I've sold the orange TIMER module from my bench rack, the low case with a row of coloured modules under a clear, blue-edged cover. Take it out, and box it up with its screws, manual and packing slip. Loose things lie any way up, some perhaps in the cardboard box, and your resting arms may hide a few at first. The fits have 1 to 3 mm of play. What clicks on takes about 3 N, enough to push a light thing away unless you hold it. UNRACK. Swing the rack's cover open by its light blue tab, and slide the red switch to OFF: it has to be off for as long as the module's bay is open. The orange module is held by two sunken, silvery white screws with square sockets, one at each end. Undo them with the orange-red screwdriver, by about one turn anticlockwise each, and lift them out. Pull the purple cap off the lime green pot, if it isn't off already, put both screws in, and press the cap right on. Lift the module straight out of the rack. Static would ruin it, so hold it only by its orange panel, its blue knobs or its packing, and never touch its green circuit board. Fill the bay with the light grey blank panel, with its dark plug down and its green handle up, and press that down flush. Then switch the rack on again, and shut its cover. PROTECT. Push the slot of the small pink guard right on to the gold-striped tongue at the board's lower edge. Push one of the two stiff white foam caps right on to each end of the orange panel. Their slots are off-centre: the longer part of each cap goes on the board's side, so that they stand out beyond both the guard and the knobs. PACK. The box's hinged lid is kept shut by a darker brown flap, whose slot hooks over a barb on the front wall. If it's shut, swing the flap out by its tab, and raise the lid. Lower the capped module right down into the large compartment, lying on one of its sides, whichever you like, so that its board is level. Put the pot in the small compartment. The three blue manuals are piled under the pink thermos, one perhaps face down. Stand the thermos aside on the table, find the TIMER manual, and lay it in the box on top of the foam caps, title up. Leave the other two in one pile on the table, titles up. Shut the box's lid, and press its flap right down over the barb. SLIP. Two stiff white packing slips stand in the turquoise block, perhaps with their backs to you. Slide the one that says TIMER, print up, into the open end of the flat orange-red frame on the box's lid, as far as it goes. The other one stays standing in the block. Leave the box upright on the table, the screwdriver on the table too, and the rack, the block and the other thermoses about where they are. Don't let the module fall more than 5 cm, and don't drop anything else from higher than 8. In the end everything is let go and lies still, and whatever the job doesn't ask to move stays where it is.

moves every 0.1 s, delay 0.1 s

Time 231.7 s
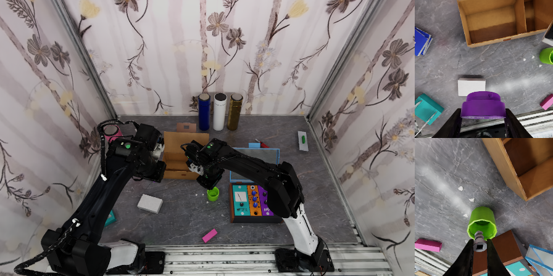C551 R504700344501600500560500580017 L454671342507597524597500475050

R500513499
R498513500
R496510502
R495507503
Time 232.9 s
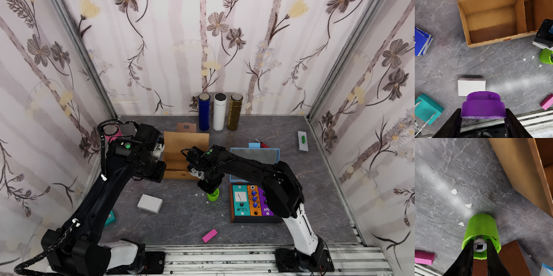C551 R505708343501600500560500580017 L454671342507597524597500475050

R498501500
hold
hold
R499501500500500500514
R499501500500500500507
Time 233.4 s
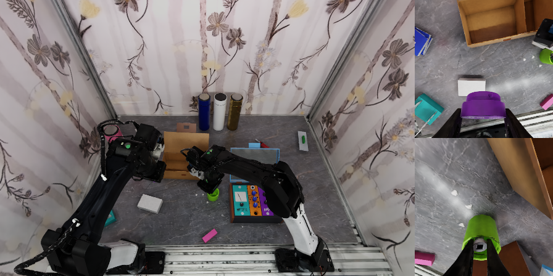C551 R504708343501600500560500580019 L454671342507597524597500475051

hold
hold
hold
hold
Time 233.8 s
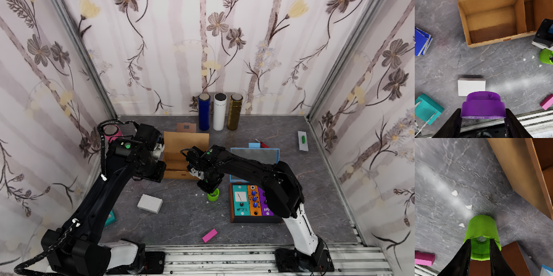C551 R504708343501600500560500580024 L454671342507597524597500475051

hold
R500493500
R500486500
R514477500500502500504
R527470501501504501500
R549465501502507502500
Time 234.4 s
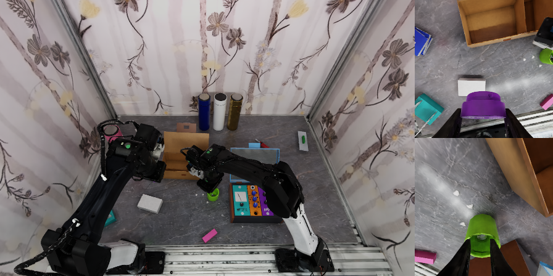C551 R505707343501600500560500580026 L454671342507597524597500475051

R565457503503509504500
R571454506505510506500
R569458508506509507500
R568471505505508506500
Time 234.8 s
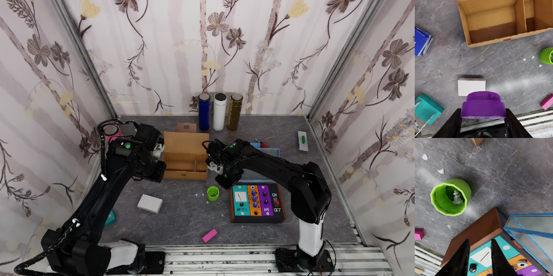C551 R528696344499600501570499571027 L454671342507597524597500475051

R569482503504507505500
R553497502504505504500
R535507502504502504500
R513510502504499504500
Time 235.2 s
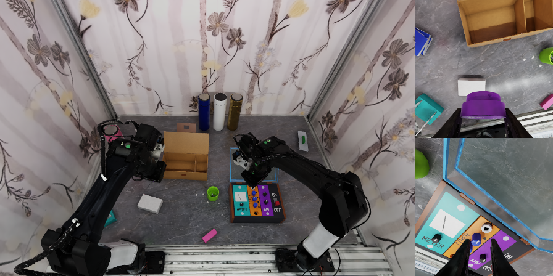C551 R547694344499600503577499564027 L454671342507597524597500475051

R502509503504497504500
R497501505504498505500
R497496505504499505500
R498493504503499504500
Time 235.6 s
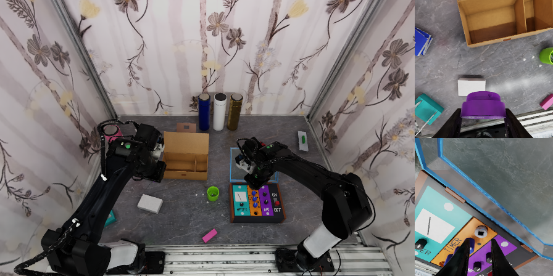C551 R549699344498600504576499565027 L454671342507597524597500475051

R499494502503499503500
R500494501502500503500
R501494501502500503500
R501493500502500502500
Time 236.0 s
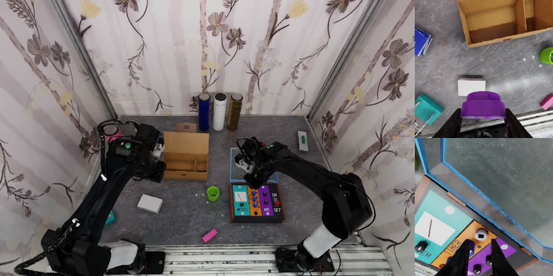C551 R549699345497600504576500565027 L454671341507597524597500475051

R501494500
R500496500
hold
hold
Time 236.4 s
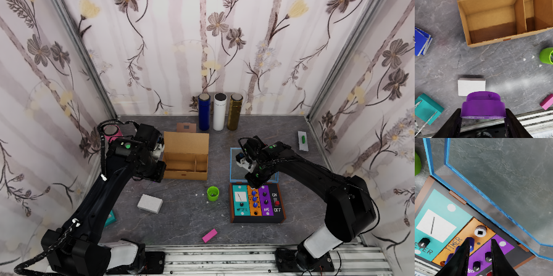C551 R549697345495600506576500565027 L454671341507597524597500475051

hold
R500503500
R499504500
R498507500
R497509500
R497509500
R497510501
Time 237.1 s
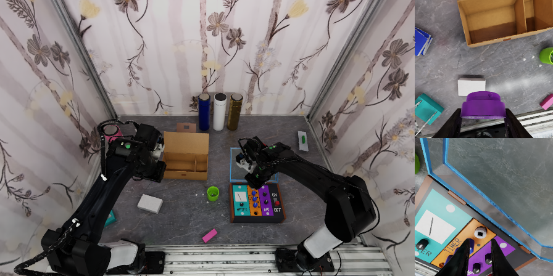C551 R549698345495600506576500565027 L454671341507597524597500475051

R497511501
R497511501
R497512501
R497513501
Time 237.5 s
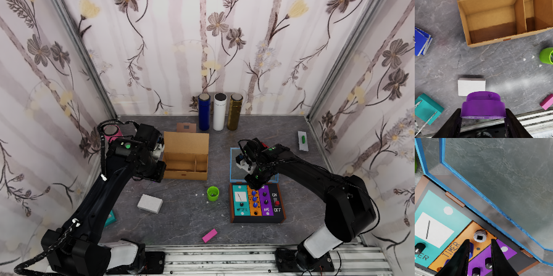C551 R549700345494600507576500565027 L454671341507597524597500475051

R497513500
R497515500
R497515500
R497515500
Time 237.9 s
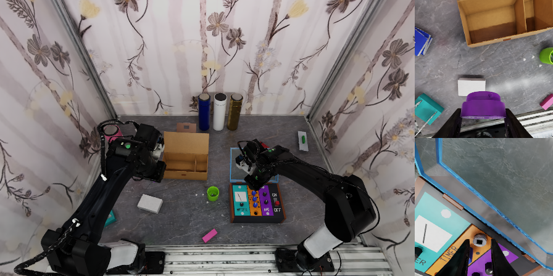C551 R549702345494600508576499565027 L454671341507597524597500475051

R497514500
R497513500
R497511500
R498510499
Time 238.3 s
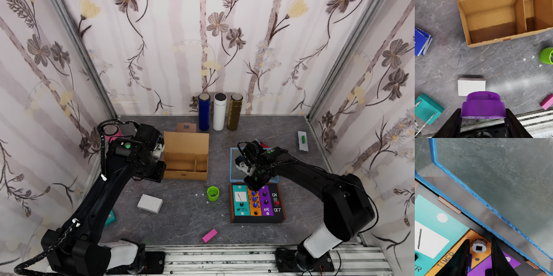C551 R549704345494600508576499565027 L454671341507597524597500475051

R498508499
R498508499
R498508499
R498508499
R498508499
R500500500500500500500
hold
R500499500
R500498500
R500498500
R500497500
R501496500
R501495499
R501494499
R501493499
R501492500
R501492499
R501492500500500500482
R501492500500500500482
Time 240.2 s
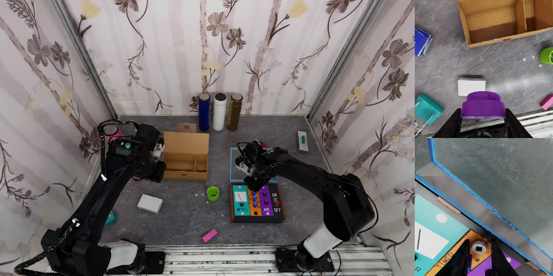C551 R549704345494600507576500565019 L454671341507597524597500475051

R501492501500500500491
R500492501501500500493
R500492501501500500493
R500495501501500500493
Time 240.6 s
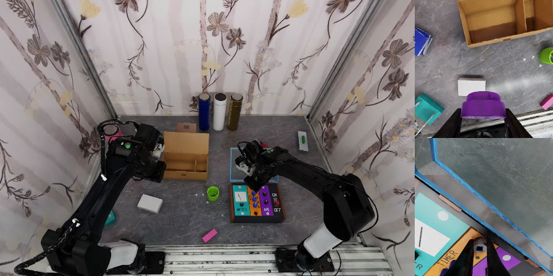C551 R549703345495600507576500565017 L454671341507597524597500475051

R500494501
R500493501
R500490501
R500489501
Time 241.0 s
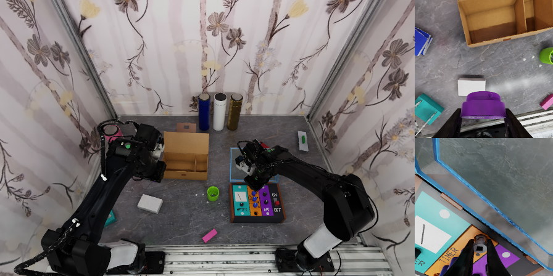C551 R549702345495600506576500565017 L454671341507597524597500475051

R500489502
R500489502
R500489501
R500490501
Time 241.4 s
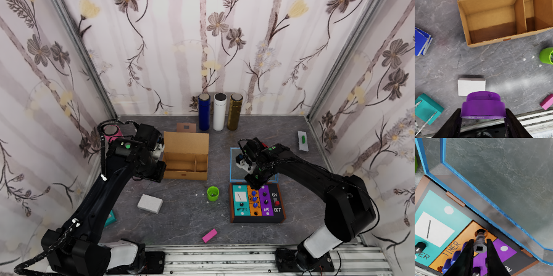C551 R549699345495600506576500565017 L454671341507597524597500475051

R500490501
R500491501
R500493502
R500495502
